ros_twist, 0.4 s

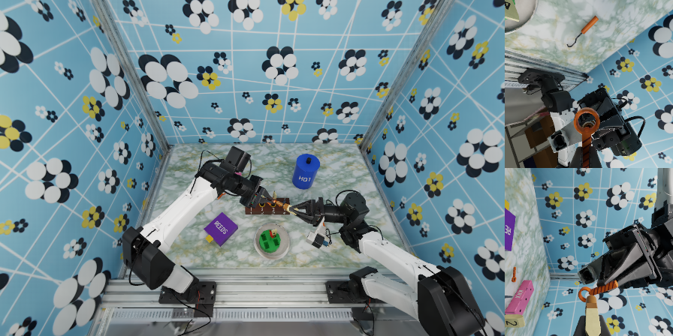R 207 -69 253, 11 99 1, -3 -1 100, 8. L 233 7 276, -6 -80 -60, 77 -42 48, 6. Camera -116 65 884, 62 0 -78, 0 -100 -1

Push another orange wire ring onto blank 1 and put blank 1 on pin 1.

right_twist: {linear: {x: -0.001, y: 0.001, z: 0.001}, angular: {x: 0.00, y: -0.01, z: 0.00}}
right_gripper: {position: 0.000}
left_twist: {linear: {x: 0.001, y: -0.001, z: 0.002}, angular: {x: -0.01, y: 0.00, z: -0.02}}
left_gripper: {position: 0.000}
